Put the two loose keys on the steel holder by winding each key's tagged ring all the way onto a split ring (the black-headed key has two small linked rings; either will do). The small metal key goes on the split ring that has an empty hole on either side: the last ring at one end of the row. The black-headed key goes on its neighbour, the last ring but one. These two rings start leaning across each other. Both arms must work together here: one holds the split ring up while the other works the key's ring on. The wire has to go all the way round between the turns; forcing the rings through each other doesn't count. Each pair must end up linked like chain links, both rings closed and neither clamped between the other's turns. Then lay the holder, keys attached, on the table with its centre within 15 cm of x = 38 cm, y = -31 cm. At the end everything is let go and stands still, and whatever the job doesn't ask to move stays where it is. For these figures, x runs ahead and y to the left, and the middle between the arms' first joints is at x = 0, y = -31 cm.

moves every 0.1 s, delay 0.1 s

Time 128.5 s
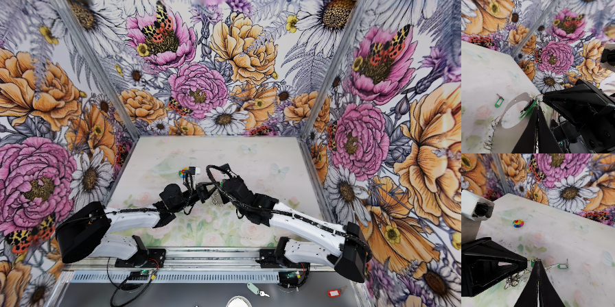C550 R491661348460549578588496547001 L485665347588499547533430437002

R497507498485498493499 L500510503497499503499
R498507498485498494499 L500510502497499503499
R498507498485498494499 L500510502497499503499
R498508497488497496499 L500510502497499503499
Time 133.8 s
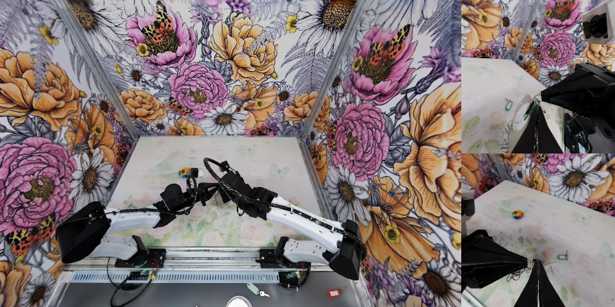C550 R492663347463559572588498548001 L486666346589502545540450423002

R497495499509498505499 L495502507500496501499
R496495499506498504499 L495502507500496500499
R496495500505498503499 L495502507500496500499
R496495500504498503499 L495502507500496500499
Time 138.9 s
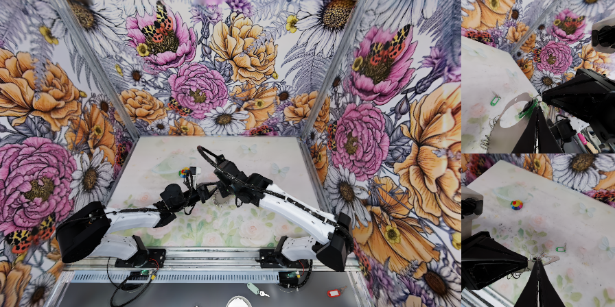C550 R492661348468573561587497549001 L486664346589500546531426440002

L496509505496497501499
L496510505496497501499
R501501499 L496510505496497501499
L496509505497497501499
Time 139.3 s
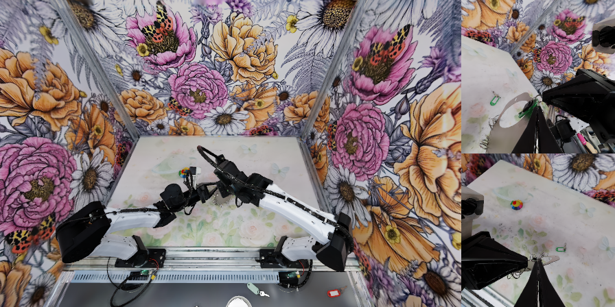C550 R492661348468573561587497549001 L486665346589500546531426440002

L496509505497497502499
L496509505497497502499
L496509505497497502499
R501501499498500499499 L496509505496496502499
R501501499499501498499 L496509504496496503499
R500501499499502497499 L496509504495495504499
R500501498500503496499 L496508504495494505499
R501500498501504496499 L496508504495493506499
R501500499501504496499 L497508505496493506499
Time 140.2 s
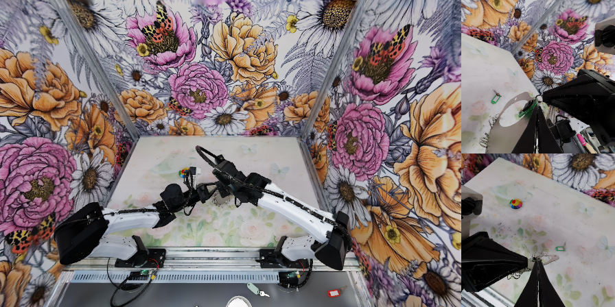C550 R492661348470574561587496548001 L486665346588502547532425443002

R501500499501505496499 L497508505496493506499
R500500499502505496499 L496508505496493506499
R499500499502504496499 L496507505496493506499
R499499499502504497499 L496507505497493506499
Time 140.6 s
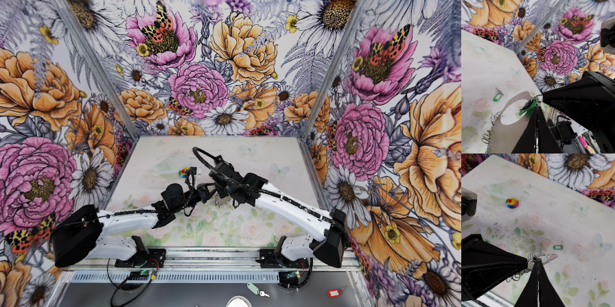C550 R492661347475574562589491545001 L486665346587506550536425445002

R499498499502503498499 L496506506497493505499
R499498499 L496507505498494504499
R499498499 L495506505499495503499
R498498499 L495506506499495503499
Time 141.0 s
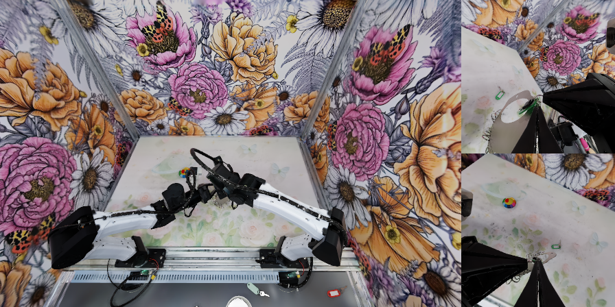C550 R492662347479574564590489543001 L486665345585509551539425447002

R498498500 L495506506499495503499
R498498500 L495506506499495503499
R498498499 L495506506499496503499
R498498499 L495506506499496503499
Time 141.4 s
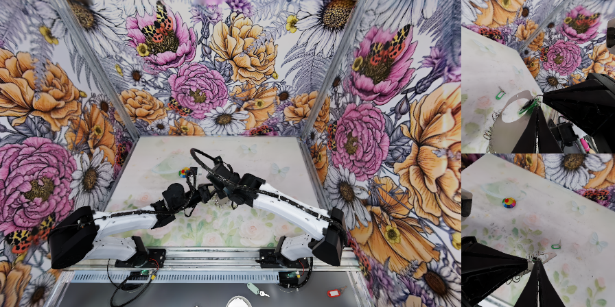C550 R492662347479574564590489543001 L486665345585509552540425448002

R498498499 L495506506499496502499
R498498499 L495506506499496502499
R498498499 L495506506499496502499
R498498499 L495506506499496502499
R498498499 L495506506499496502499
R498498500498500498507 L495506506499496502499
R498498500495500496500 L495506506499496502499
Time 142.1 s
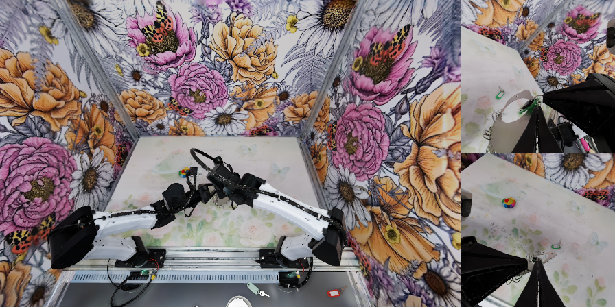C550 R492662347479574564590489543001 L486665345585509552540425448002

R498498500492500495500 L495506506499496502499
R498498500491500496500 L495506505499496502499
R498499499490500496500 L495507504499496502499
R499500498489500496500 L496508504499497503499
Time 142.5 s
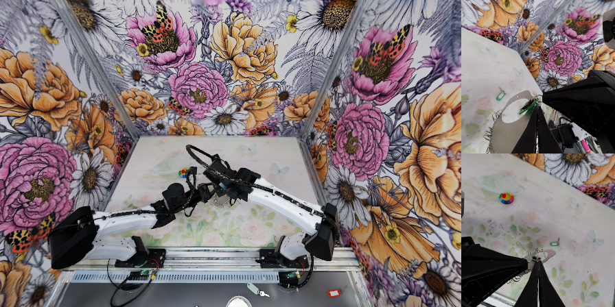C550 R492661348484579559589486543002 L486664346584509553540425448002

R499501497489500496500 L496509503499498503499
R500502497488500496500 L497510502498498503499
R500503496491500497500 L497510502498499503499
R500503496493500499500 L497510502498499503499
